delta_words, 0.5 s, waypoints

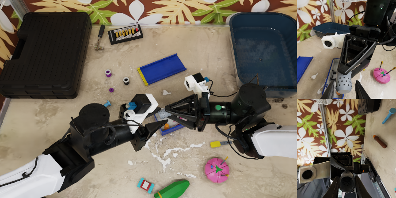R 35 521 242, -100 0 3, 0 100 -3, 26. L 9 523 231, 85 27 45, 47 -1 -88, 34. Camera 703, -3 88 48, 100 4 0

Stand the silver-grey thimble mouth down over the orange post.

R up 1 tipaway 0 close 6 L up 2 away 2 tipaway 0 close 18
